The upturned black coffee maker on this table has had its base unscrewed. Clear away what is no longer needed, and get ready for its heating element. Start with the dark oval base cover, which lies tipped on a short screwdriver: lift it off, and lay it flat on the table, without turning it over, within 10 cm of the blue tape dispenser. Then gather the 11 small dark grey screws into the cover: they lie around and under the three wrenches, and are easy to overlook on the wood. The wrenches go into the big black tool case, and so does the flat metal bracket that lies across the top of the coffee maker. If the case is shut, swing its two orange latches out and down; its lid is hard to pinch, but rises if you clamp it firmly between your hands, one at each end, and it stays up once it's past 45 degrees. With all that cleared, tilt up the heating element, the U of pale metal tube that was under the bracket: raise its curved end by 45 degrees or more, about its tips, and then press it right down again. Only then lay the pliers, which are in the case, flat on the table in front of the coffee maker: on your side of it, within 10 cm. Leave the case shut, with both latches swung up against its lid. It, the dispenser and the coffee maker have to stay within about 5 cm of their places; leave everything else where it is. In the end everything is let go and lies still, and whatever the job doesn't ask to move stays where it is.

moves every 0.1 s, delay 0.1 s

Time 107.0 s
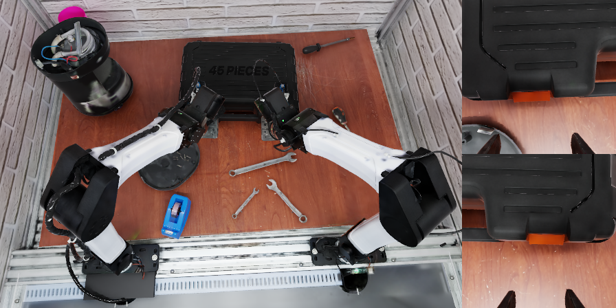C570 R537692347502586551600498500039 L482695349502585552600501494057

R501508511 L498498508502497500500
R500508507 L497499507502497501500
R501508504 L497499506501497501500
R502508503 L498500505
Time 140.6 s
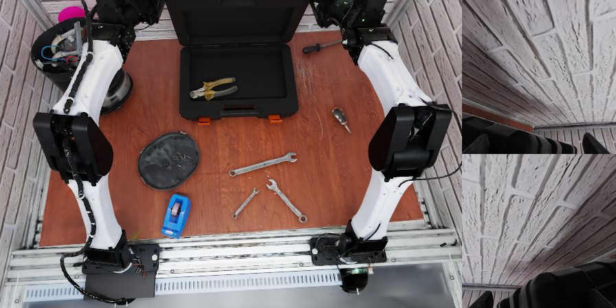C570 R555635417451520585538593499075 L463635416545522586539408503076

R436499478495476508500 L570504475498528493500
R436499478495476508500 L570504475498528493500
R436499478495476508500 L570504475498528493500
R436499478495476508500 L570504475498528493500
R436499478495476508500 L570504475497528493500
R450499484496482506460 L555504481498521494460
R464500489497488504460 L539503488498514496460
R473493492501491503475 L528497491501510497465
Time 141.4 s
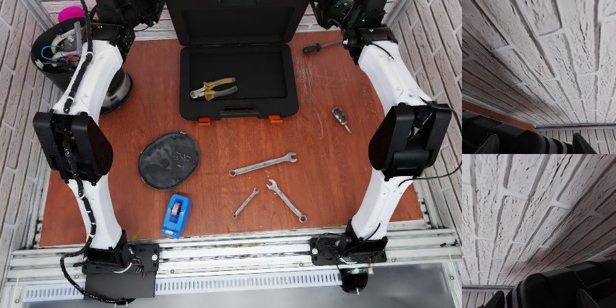C570 R556638418452524585538592495046 L462638417545525586539408506049

R480484494504495502500 L519486494505506499486
R488483495505496501500 L510485495505505499492
R497483496505497501500 L502482496506504499500
R506483496505496501500 L493482496506505499500
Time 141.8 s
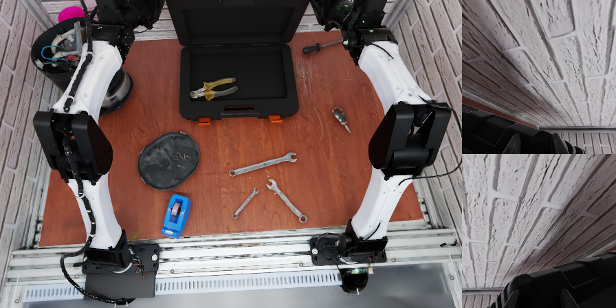C570 R557640418453525585538592494032 L461639417543527586539409509025

R514483496505496501500 L485482495506505499500
R520479488505496501500 L478482486504505499500
R525477481505497500500 L470482479502502500500
R520479457503496495500 L461476461499498508500
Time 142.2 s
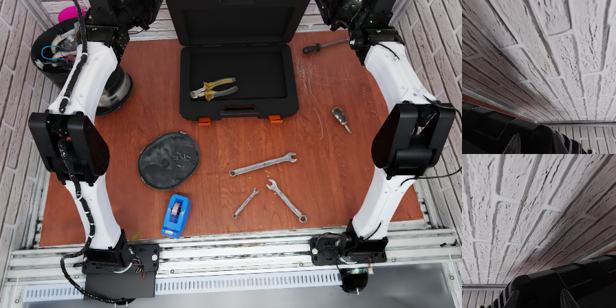C570 R562640417451524584537593495032 L458639414547526584538408507025

R513474435503493490500 L457469447497496515500
R493484423504486478500 L449477444494494531500
R478499423505479468500 L441490449491492544500
R469521430505472462500 L435511460488490553500
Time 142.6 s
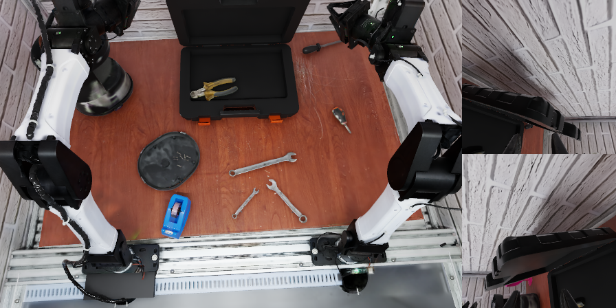C570 R568640400449530581547588497032 L447628399540533585550414510025

R464541434502468459500 L432526468485490558500
R463546438502463460500 L431531470483491560500
R464542437504460461500 L430524469483492560500
R467534438508457464500 L428518470486494557500
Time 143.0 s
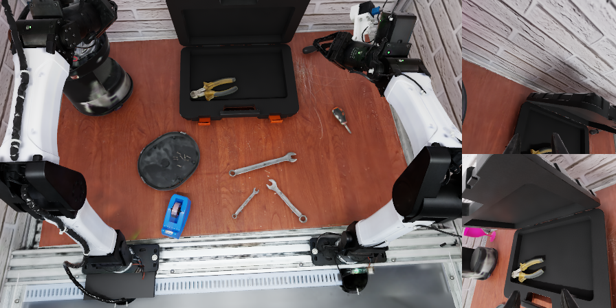C570 R560652382442549565574565517032 L431631390510556582584450523025

R468531437509454467500 L427514470488496553500
R468529438511451472500 L438518476491498537500
R468530438511449475500 L450525483492500523500
R468531437511447480500 L468518493496500513500
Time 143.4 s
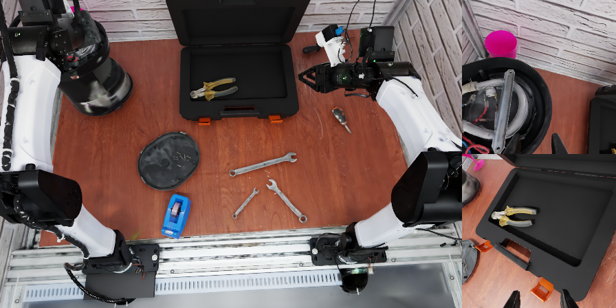C570 R551663367437564544575536555032 L414637381483564575596492529025

R467531437511446484500 L482509500498501508500
R467534437512445489500 L491498502501501506500
R466539436511445493500 L493493502502500504500
R464544434511445497500 L493494502502499503500
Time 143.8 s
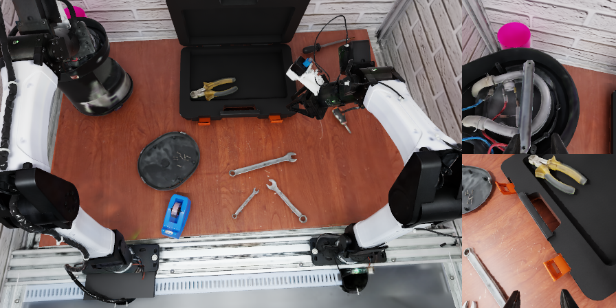C570 R543673351433571520542515589032 L409642380480566573596499528025

R463545433512445501500 L493495501501499503500
R465545436511451505500 L493496500501499503500
R468546440509457507500 L494497500
R479539455504472507500 L495497500
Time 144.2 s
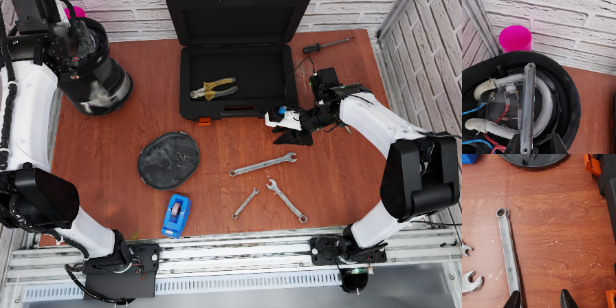C570 R534690332432572492492503600032 L409641380479565573596501527025

R488531469501484505500 L497498500
R494514484499493504500 L499498500
R495503491498497503500
R494497493497498503500
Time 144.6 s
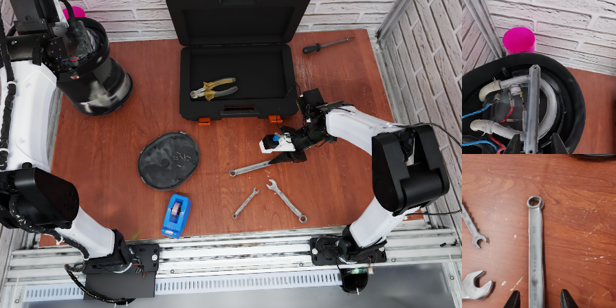C570 R532701324432571483475499597032 L408641380477564573596502528024

R495496490496498503500
R495496489495499502500
R496496488494499502500
R496497488494499501500
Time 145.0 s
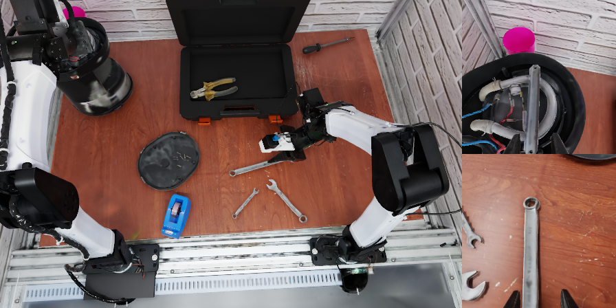C570 R531701324431571484474496596032 L408641380477564573596502528024

R498498490494499501500
R499498493496500500500
R500499497
hold
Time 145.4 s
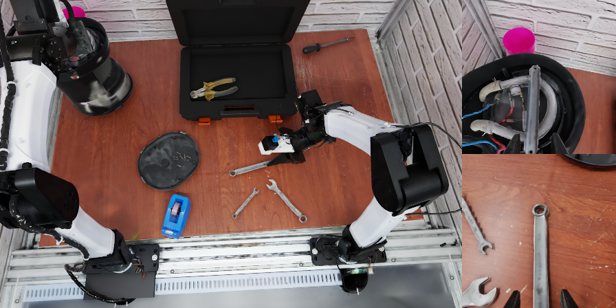C570 R530700322431569480473500596032 L408641380477564573596502528024

hold
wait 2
R501507504
R501514506502501500500
R501519506
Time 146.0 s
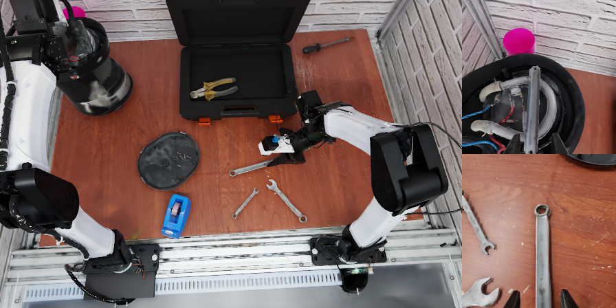C570 R530701322431569479473501596032 L408641380477564573596502528024

R502521506
R502518505
R502516505
R502513504502501500500
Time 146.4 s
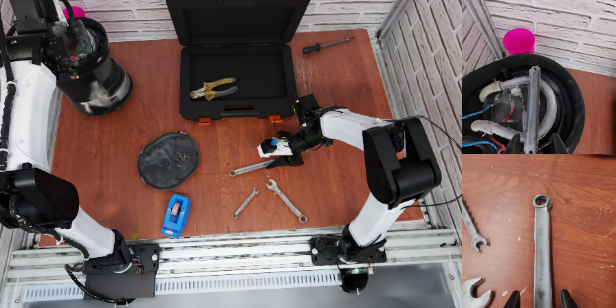C570 R530706322431569479473502596032 L408641380477564573596502528024

R502512504
R502511504
R502510503
R502509502
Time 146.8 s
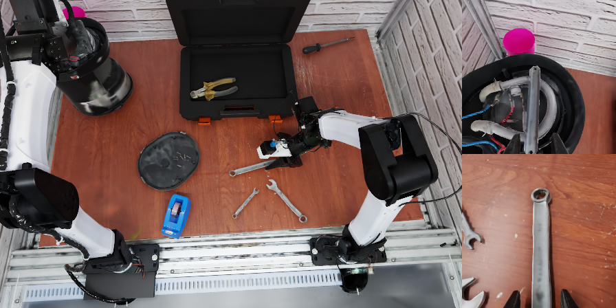C570 R530709322431569480473501596032 L408641380477564573596502528024

R503508502500501500500
R503506502
R502505502
R502503503
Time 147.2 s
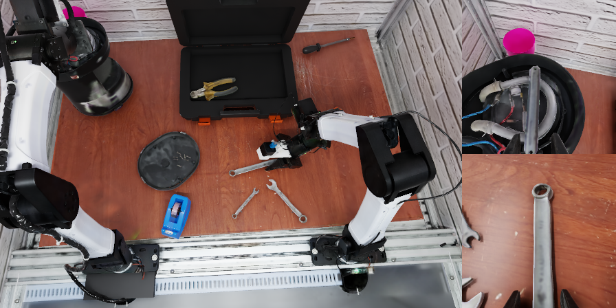C570 R530710322431569479473502596032 L408641380477564573596502528024

R502502503
R502502503
R501502502
R501502502
R501501501
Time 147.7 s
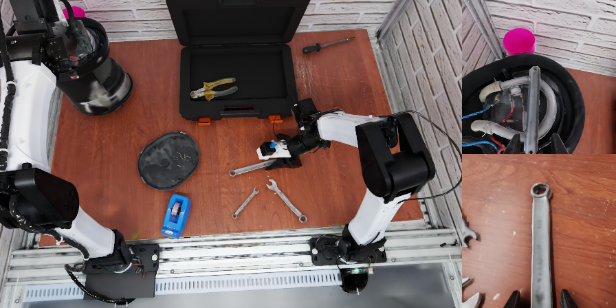C570 R530711322431569480473501596032 L408641380477564573596502528024

hold
hold
hold
R501500500500500500468
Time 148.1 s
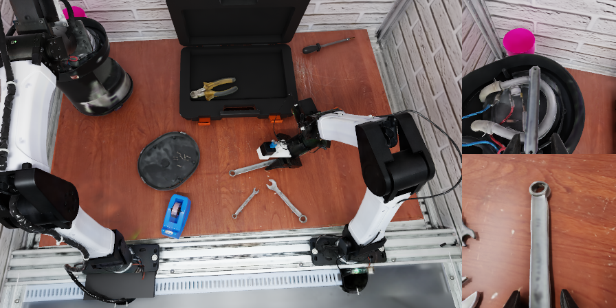C570 R530711322431569480473501596032 L408641380477564573596502528024

R500500500500500500468
R500500500500500500484
R500500500500500500484
R500500500500500500484
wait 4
R501487495498500499490
R502475491496500499490
R502450496497502498490
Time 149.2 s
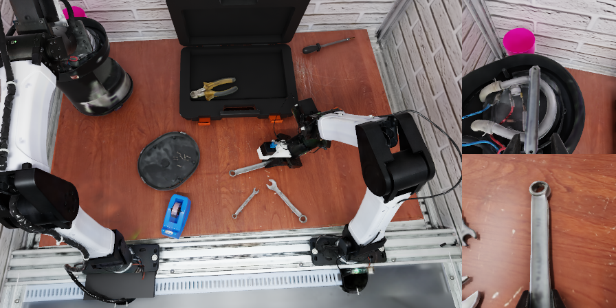C570 R531711321431569479473503596016 L408641380477564573596502528024

R501427506500504497490
R497422537504512495490
R496431559505520492490
R496454574502529490490
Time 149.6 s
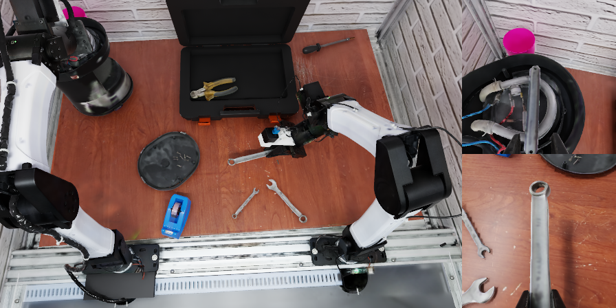C570 R529692328430570485478500598016 L408641380477564573596502528024

R497469582500535490490
R496482588499540492490
R496487595501543495490
R495491598503544499490
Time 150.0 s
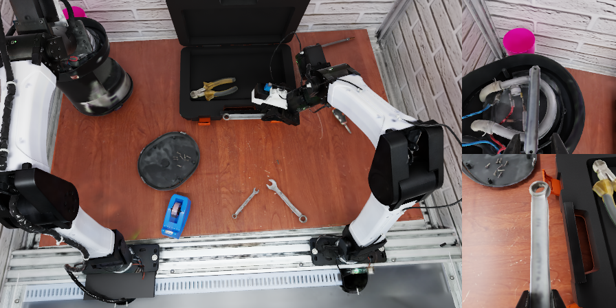C570 R526682351434575506509500600016 L408641380477564573596502528024

R492492601505544502490
R490496600507541505490
R488497599508538507490
R489505584508531508490
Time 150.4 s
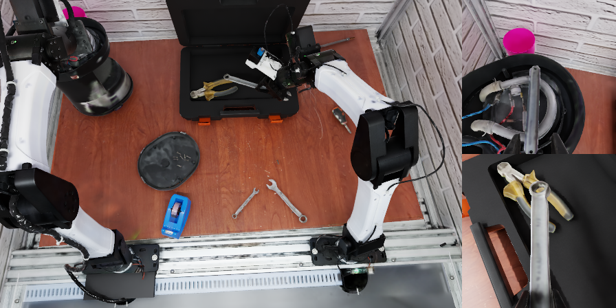C570 R524686378442576529546501589016 L408641380477564573596502528024

R490512571509525508490
R492517548508516506490
R493517535508510504490
R494510526509506502490
